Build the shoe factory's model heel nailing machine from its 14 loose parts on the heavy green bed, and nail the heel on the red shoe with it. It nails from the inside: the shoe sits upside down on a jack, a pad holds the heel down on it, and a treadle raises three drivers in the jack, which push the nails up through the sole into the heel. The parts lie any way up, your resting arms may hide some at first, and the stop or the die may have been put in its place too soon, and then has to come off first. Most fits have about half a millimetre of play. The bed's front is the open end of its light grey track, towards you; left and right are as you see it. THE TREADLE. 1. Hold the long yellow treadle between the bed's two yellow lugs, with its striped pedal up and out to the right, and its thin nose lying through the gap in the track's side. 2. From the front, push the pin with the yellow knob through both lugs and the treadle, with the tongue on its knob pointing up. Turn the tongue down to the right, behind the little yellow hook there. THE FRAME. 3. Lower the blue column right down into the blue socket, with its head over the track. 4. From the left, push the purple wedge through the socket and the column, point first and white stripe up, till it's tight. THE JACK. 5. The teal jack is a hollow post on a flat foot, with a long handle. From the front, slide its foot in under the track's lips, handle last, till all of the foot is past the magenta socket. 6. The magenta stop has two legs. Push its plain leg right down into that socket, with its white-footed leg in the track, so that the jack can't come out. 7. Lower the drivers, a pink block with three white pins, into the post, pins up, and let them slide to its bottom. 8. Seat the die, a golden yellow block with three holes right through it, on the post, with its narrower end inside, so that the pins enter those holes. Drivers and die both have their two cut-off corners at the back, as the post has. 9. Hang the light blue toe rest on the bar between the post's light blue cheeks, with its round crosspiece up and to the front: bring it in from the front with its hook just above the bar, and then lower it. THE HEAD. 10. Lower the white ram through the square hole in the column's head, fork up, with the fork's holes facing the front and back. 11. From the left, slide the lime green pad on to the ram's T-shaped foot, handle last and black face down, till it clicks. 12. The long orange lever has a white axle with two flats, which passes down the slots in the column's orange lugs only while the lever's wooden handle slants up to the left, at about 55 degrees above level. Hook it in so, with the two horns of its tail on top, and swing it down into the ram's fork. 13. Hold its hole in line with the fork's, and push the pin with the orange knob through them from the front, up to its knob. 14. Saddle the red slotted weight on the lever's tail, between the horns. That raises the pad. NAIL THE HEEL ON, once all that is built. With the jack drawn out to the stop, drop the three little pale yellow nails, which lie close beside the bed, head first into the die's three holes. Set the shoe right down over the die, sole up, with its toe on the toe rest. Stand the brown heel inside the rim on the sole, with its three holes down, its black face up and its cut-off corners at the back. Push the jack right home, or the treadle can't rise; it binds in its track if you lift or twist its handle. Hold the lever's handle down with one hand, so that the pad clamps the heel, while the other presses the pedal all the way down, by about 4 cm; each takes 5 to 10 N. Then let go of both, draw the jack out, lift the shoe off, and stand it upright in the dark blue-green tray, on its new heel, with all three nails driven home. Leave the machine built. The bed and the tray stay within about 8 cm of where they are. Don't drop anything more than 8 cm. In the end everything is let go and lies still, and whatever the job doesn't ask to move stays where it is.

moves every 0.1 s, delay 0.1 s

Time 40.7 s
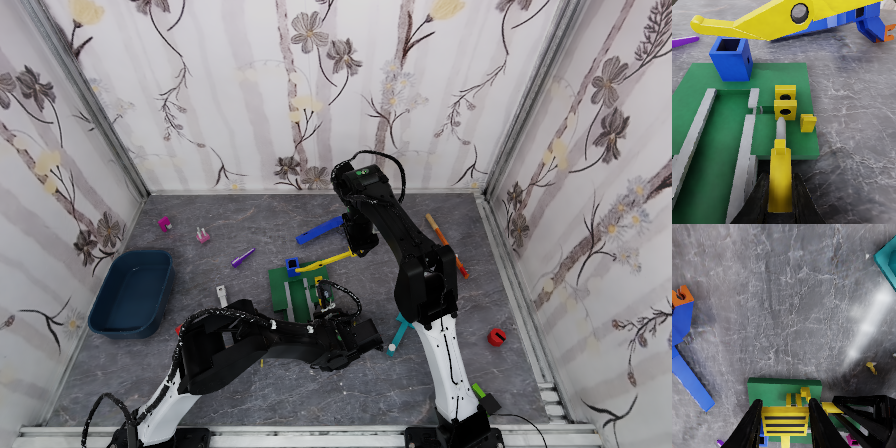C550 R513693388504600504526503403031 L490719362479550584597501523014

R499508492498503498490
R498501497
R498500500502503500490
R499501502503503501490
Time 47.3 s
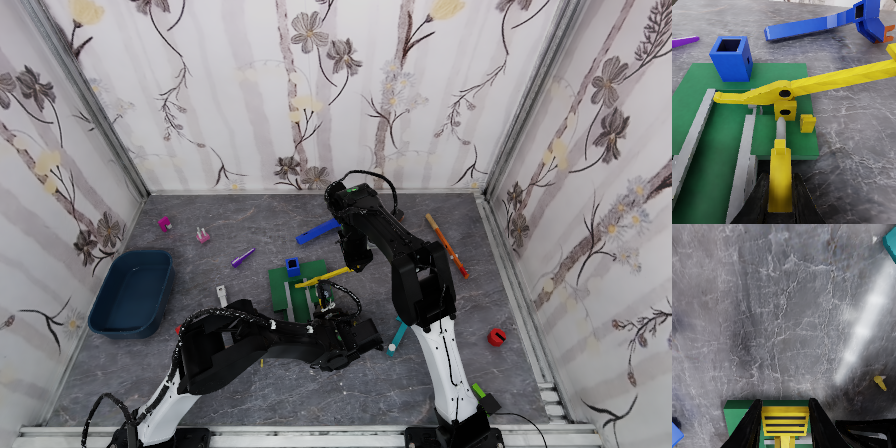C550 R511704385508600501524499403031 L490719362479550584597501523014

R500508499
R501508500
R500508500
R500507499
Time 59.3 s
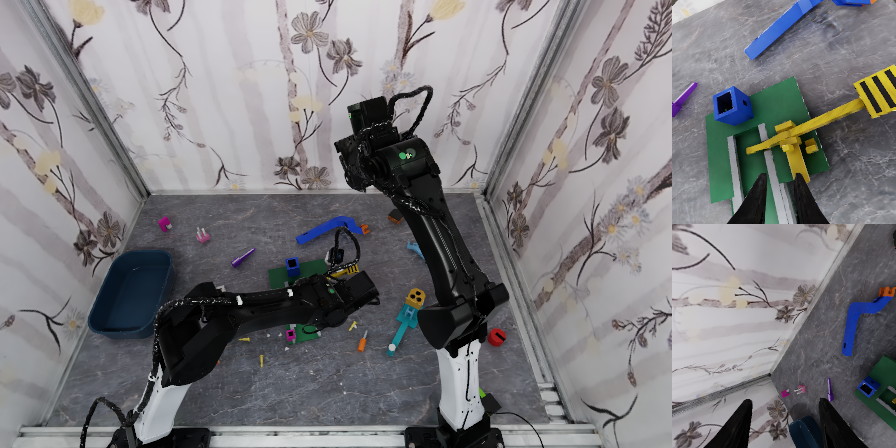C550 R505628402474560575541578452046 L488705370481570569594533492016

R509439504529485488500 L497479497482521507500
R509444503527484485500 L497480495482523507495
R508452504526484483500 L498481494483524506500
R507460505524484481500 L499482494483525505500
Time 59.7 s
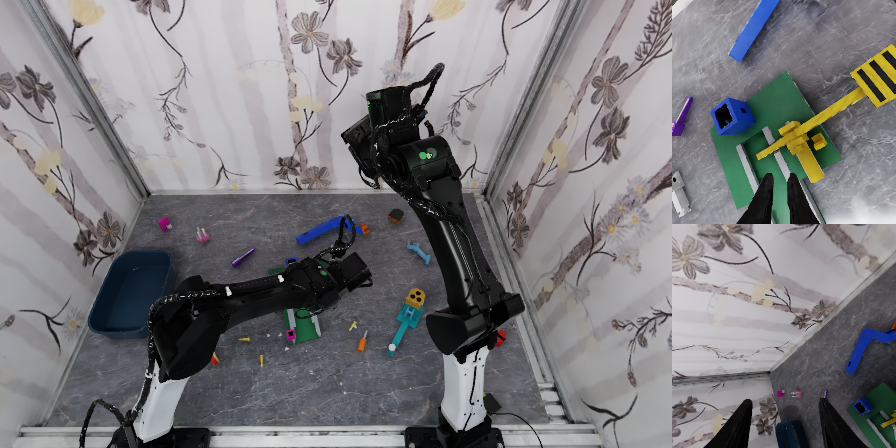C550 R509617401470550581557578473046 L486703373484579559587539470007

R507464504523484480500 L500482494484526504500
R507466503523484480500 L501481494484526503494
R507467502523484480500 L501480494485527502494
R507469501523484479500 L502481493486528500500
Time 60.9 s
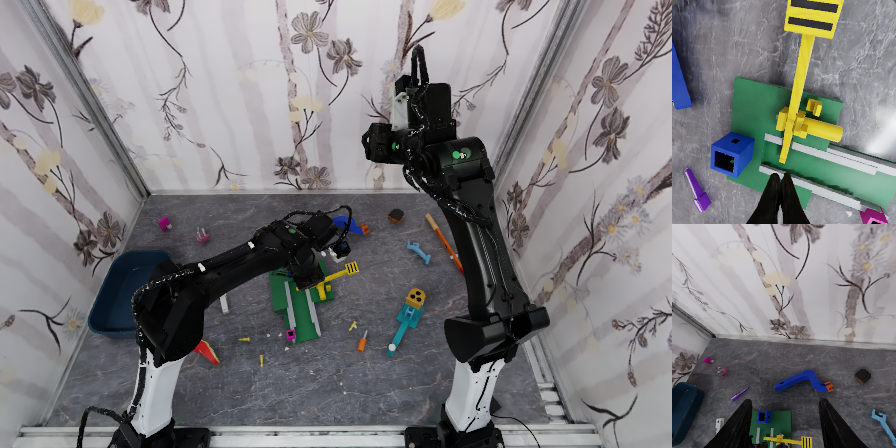C550 R521616400463549579592526527046 L482703378506595529538525411000

R510499500516481478500 L510519492495515495500
R511505498515480479500 L511518490496509496500
R511506498515479479500 L509514489496506497500
R512512495513478480500 L510506492497504496500
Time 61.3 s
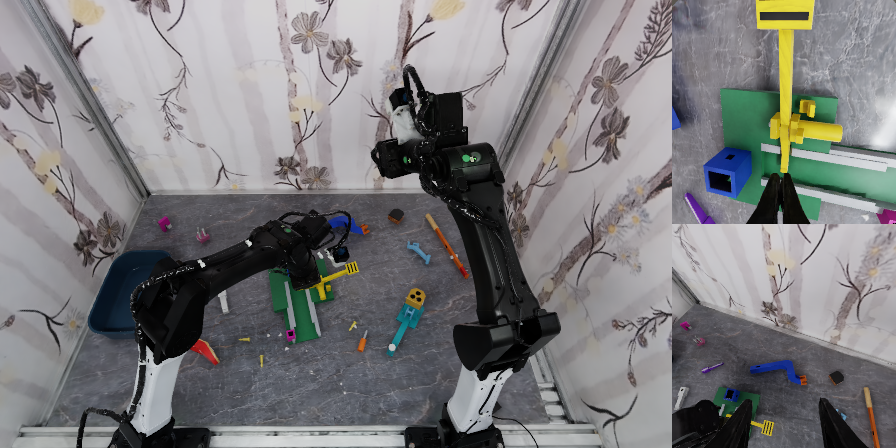C550 R526623397461555574590505544046 L482707378511596525527522406000

R512515493512478482500 L509502492497503496500
R508509495512482487500 L508503491497502496500
R507509493511483490500 L507503490496502497500
R507510492510483492500 L506502491497502497500
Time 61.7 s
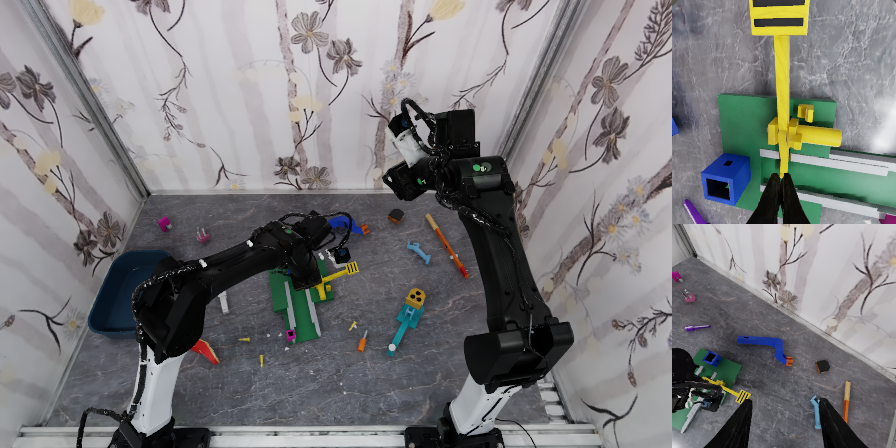C550 R532633393458562567580489559046 L483707378513596525526521406000

R510517489509484492500 L504500494498501498500
R506509495509487495500 L502500496
R504510493508489497500 L501498498
R503511492507489499500 L501497499
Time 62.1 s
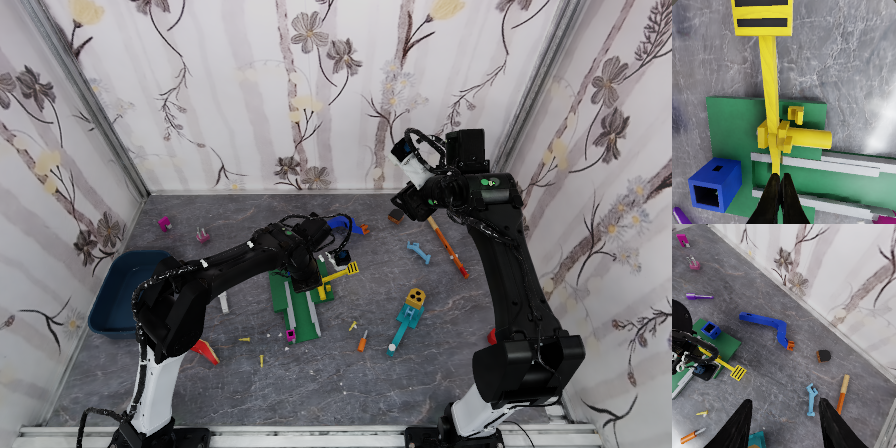C550 R536641387456566561571484568046 L483708377515596522525518405000

R507520486505490499500 L500497500
R505511492506492500500 L500497500
R503512492505493502500 L500497500
R502514490504493503500 L500497500
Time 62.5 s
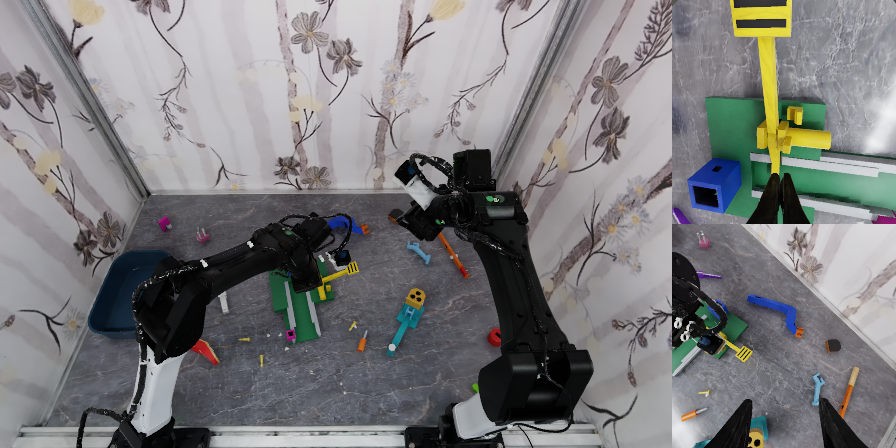C550 R539649381454568557566484573046 L483708377515596522525518405000

R504523485502494503500 L500498500
R502515490503495503500 L500498500
R501514490503495504500 L500498500
R500516489502496505500 L500498500
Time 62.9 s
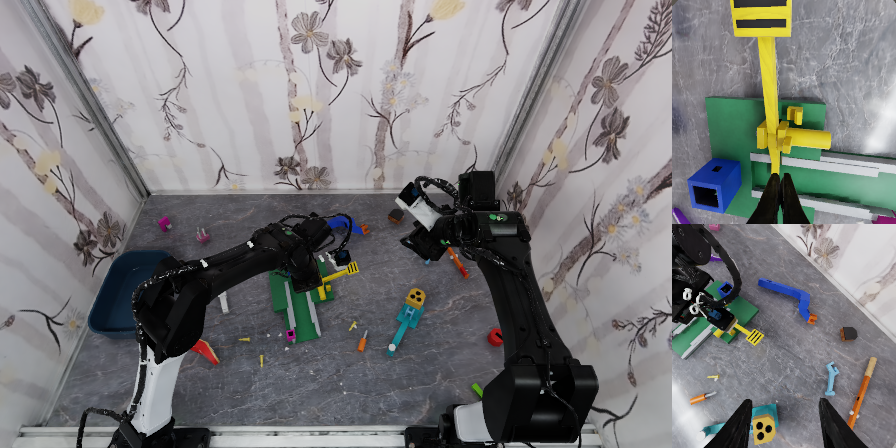C550 R541658374452571552564488576046 L483708377515596522525518405000

R502521486500497505500 L500498500
R500517490501497505500 L500498500
R499512494502497505500 L500498500
R498509496502498505500 L500498500
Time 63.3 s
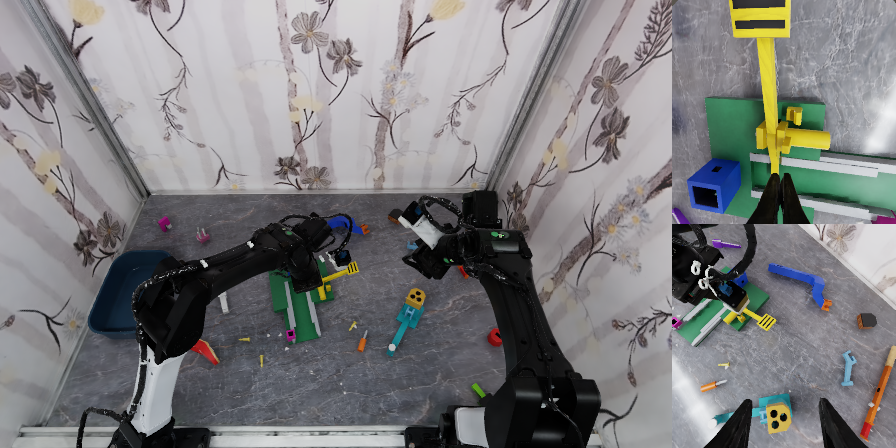C550 R543666367450573548563493577046 L484708377515596522525518405000

R498508497502498505500 L500498500
R498506498502498505500 L500498500
R498505500502498505500 L499498501
R497504501502498505500 L499498501
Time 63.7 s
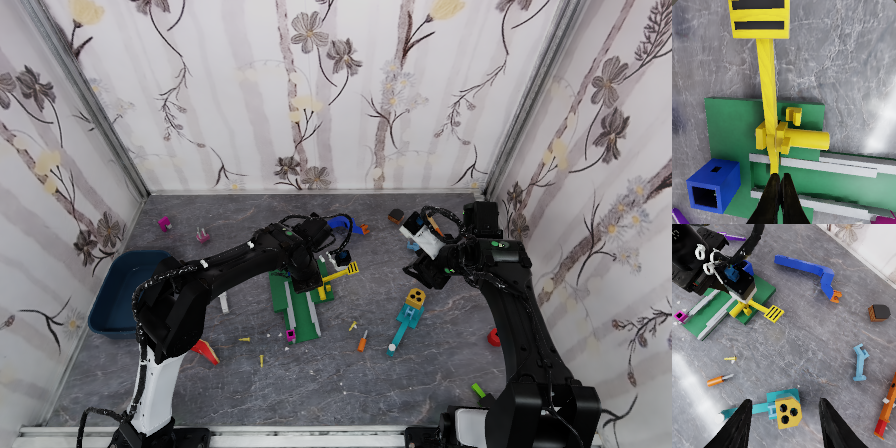C550 R543670363449573545564496577046 L484708377515596522525518405000

R497503502502498504500 L499498501
R497503501502499504500 L499498501
R498502501502499504500
R498502501502499504500
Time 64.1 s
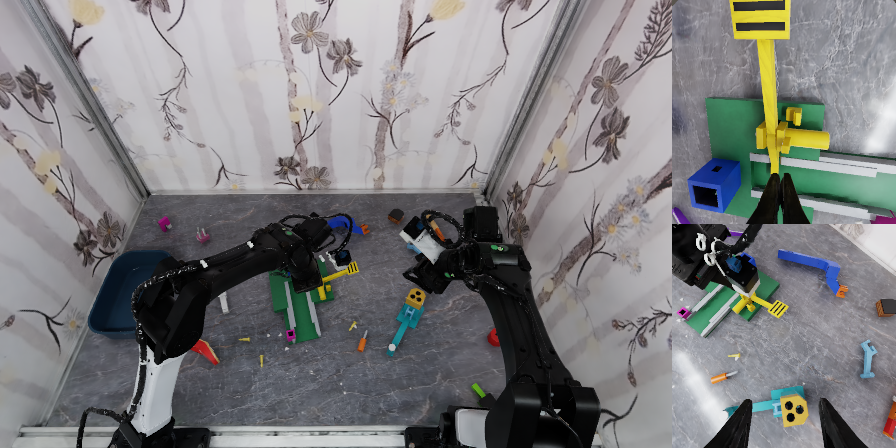C550 R543673362449574544564499577046 L484708377515596522525518405000

R498500504503499504500
R497499505503498504500
R497497506504498504500
R497497506504499504500
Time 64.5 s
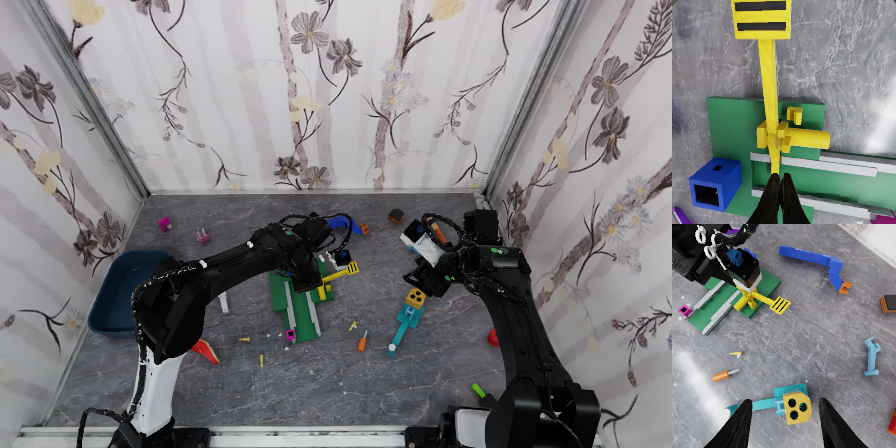C550 R543674361448574543564499577046 L484708377515596522525518405000

R497497506504499504500
R497497506504499504500
R498496506503499503500
R498497504502499502500
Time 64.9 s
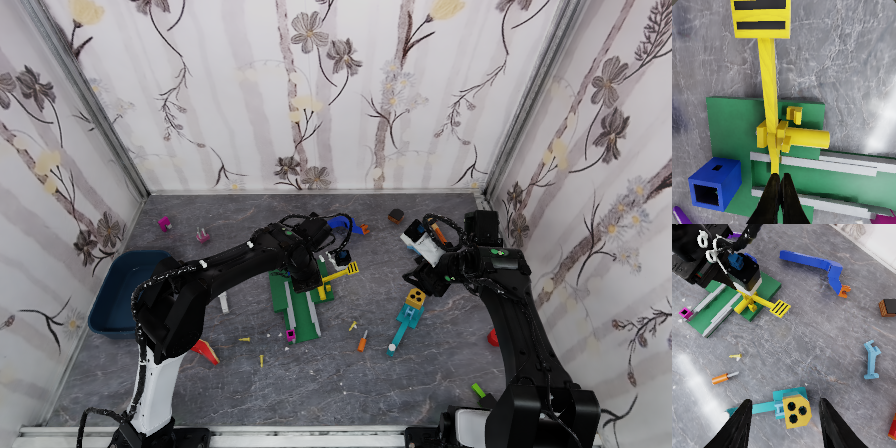C550 R543674361447572544563499577046 L484708377515596522525518405000

R499499502
hold
hold
hold
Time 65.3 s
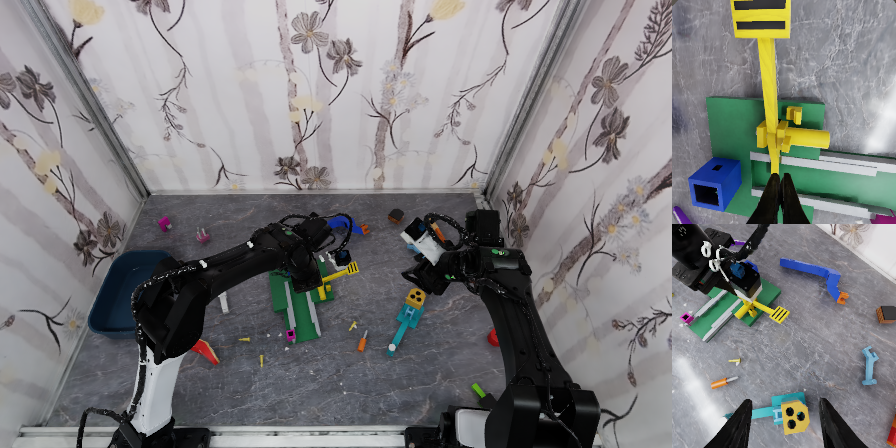C550 R542673362445570545563499578046 L483708377515596522525518405000

R500502501
R500502501
hold
hold
hold
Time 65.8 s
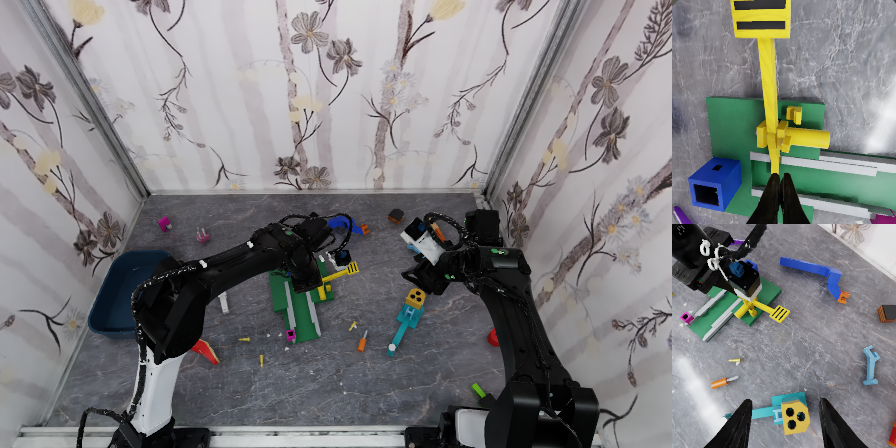C550 R542673362445571545563499578046 L483708377515596522525518405000

hold
L501502500
L502505500
L502507500
L502510500
L503512500
L503515500
L504515499
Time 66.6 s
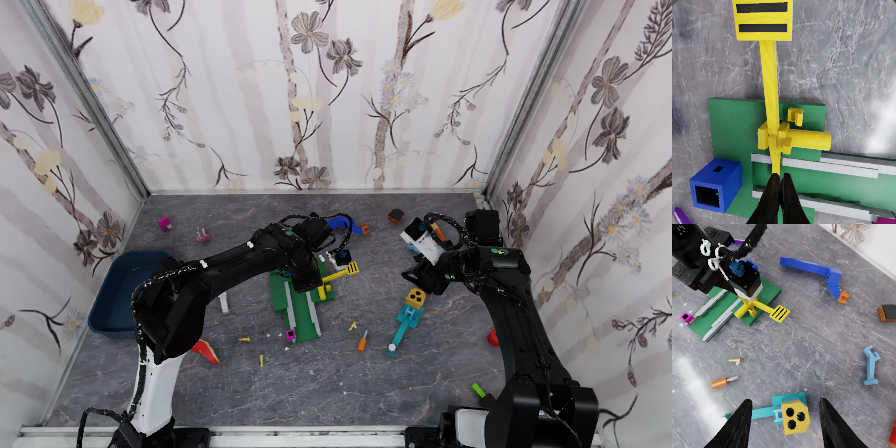C550 R542673362445571545563499578046 L484708377516596523526519405000

L506514499
L508515499
L509515500
L510515501
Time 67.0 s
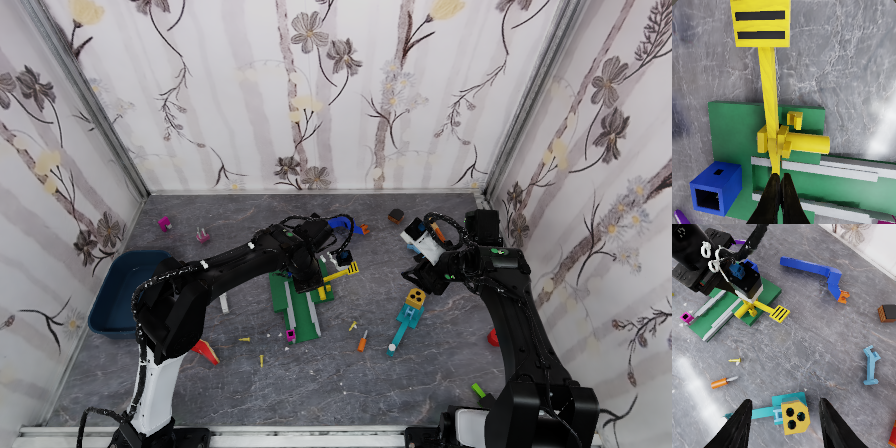C550 R542673362445571545563499578046 L485708377516596524525519405000

L511515503
L511516503
L511517502
L510517501497499502500
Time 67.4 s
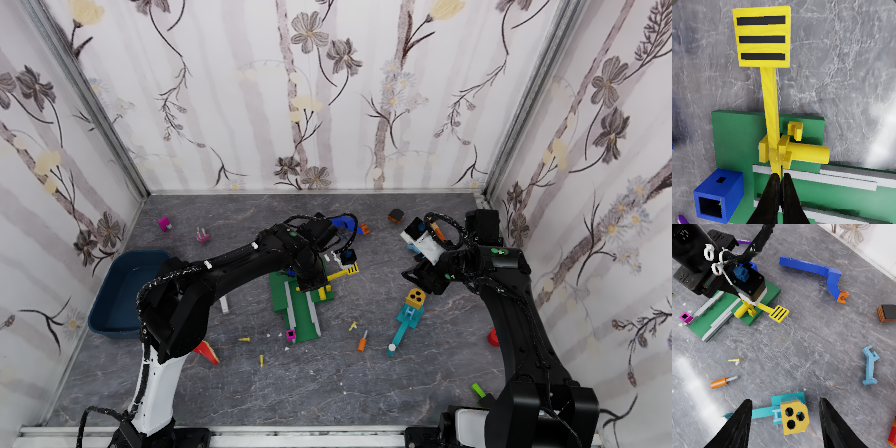C550 R542673362446571545563499578046 L488708378517595525525520405000

L509517500497499502500
L509518500497499502500
L508518500497499502500
L508518501497499503500
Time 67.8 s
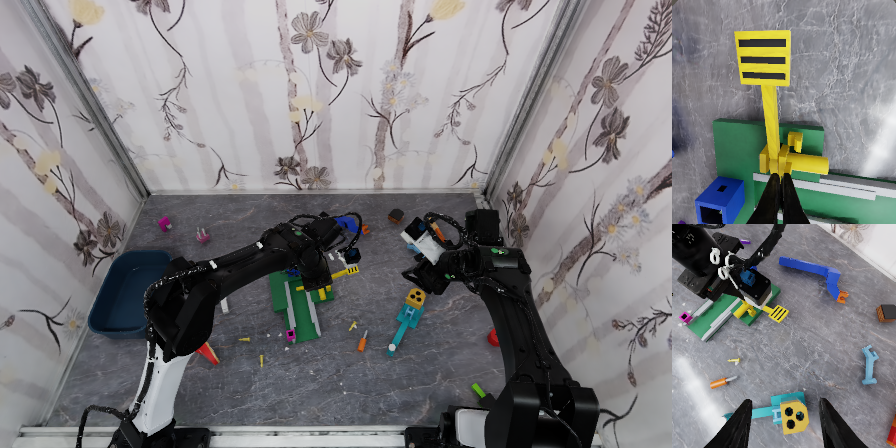C550 R543673362446571545563499578046 L490708379518595525525520405000

L508518500497499503500
L507519500497499503500
L505519499497499502500
L504520500497499502500
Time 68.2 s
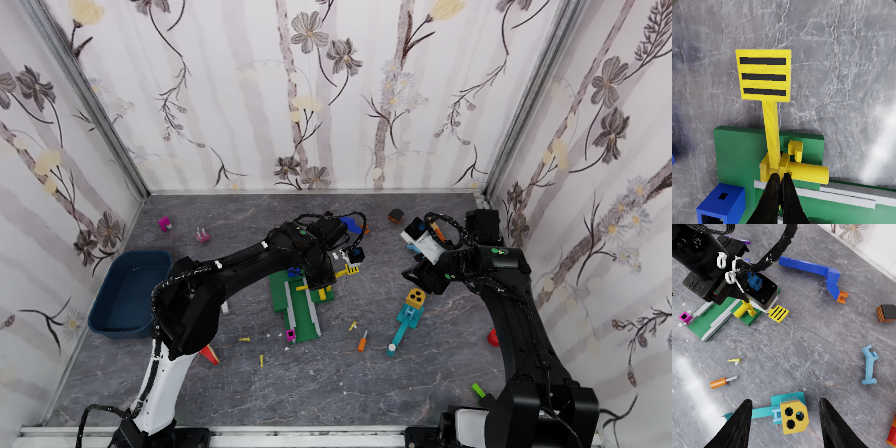C550 R543673362446571545563499578046 L492708379517595525525520405000

L504520500497499502500
L505521500497499502500
L505521500497499502500
L504522500497499502500
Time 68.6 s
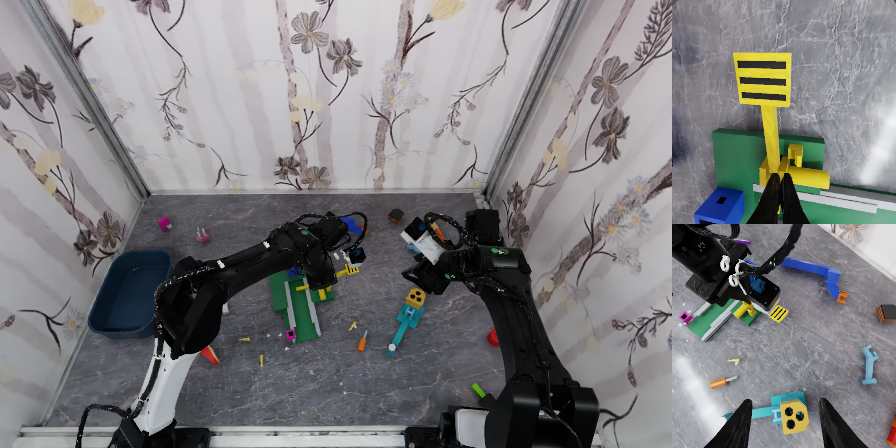C550 R543673362446571545563499578046 L493709379517595524525520405000

L504522500498499502500
L503520499498499502500
L503519499
L504519500
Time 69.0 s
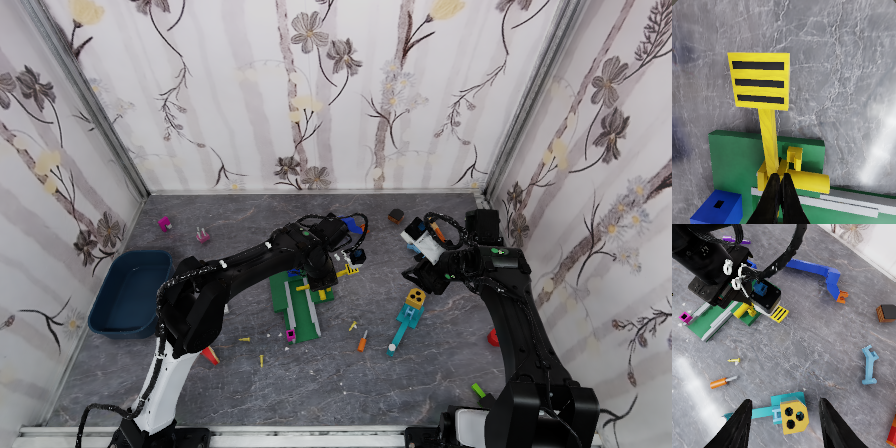C550 R543673362446571545563499578046 L493710379516596524525520405000

L503519500
L503518500
L503515500
L503508500
L502501501
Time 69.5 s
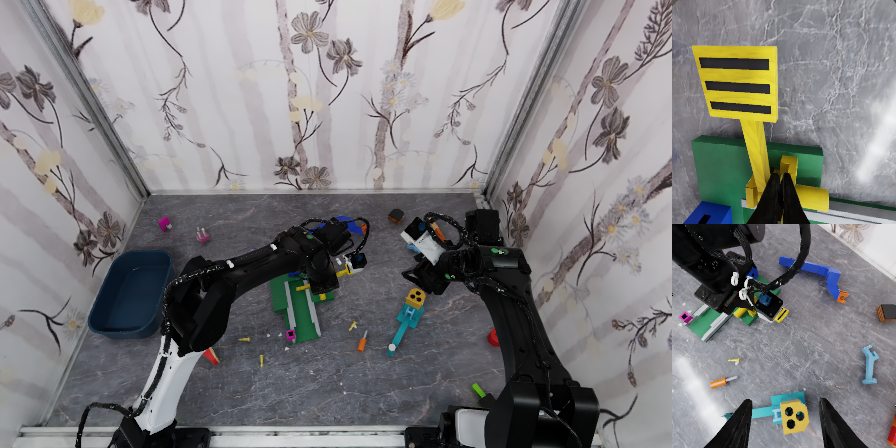C550 R543673362446571545563499578046 L493715379515596522525518405000

L501499502
hold
hold
hold
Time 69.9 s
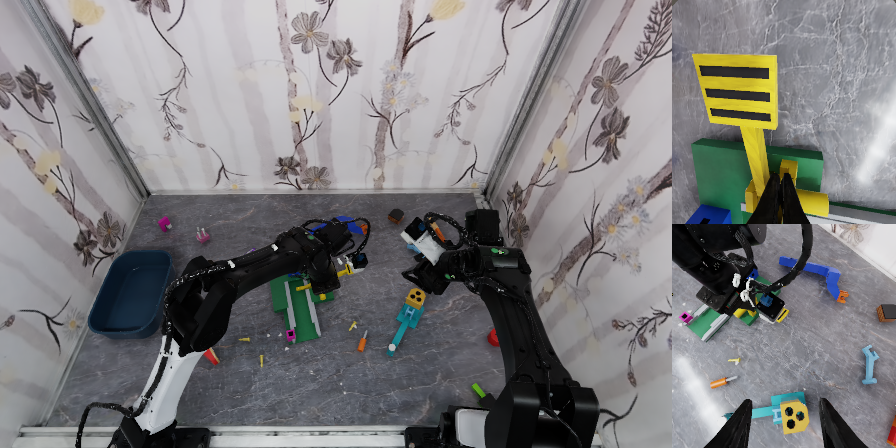C550 R543673362446571545563499578046 L494715379515596523525518405000

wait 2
R498502514501502500500 L500490500
R495504528502504500500 L500480499
R492505541503507501500 L496470500
R490504548506508501500 L490466498499499500500
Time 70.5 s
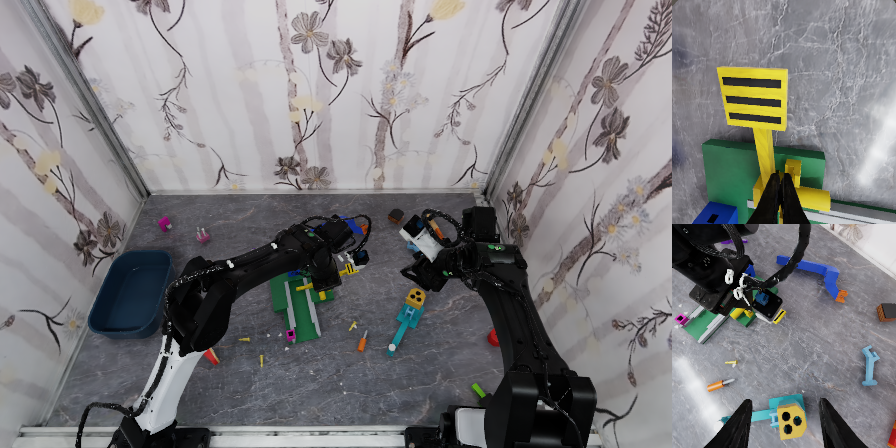C550 R542675366446572545564500577046 L495711380516596524526519405000

R491500549507509501500 L485466497
R490498551509509502500 L476463498497498498514
R488497552509510502500 L466457502498496494506
R486498552509510503500 L459452505498495492500
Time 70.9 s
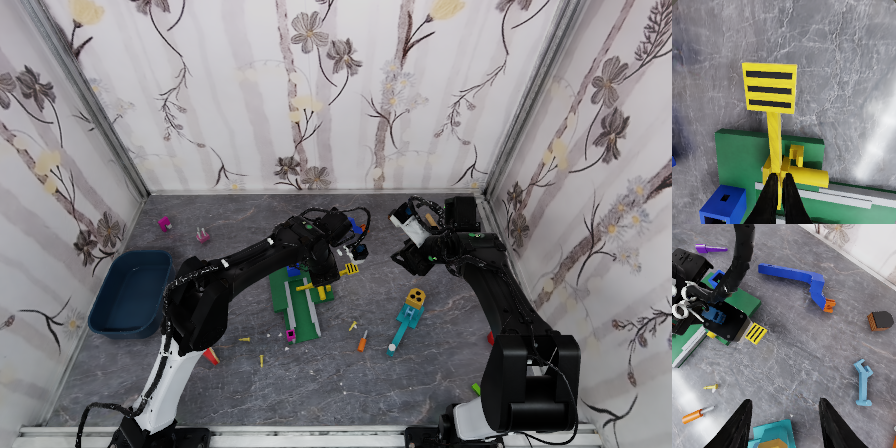C550 R538679378449571549569499573046 L493706381515596522527517405005

R490496539508508502500 L469459501499497493500
R489496539509508503500 L471466495498499493510
R487496541509508504500 L469474490497499492510
R482498547510508504500 L462473489496499491506
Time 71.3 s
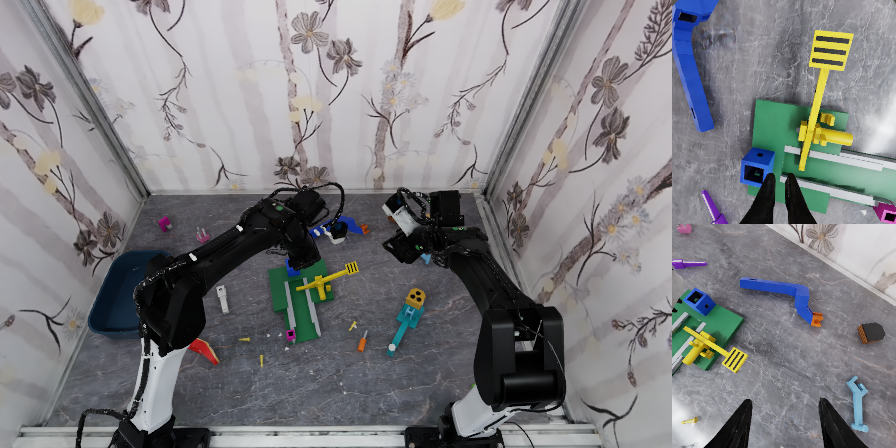C550 R534681389451569554573498568046 L482696385520595524535516408009

R485497538509507504500 L470473494498499492500
R485498537509507504500 L470470495500498490510
R484497539510508505500 L470473490500499490510
R479500545510508506500 L465473486499499489505
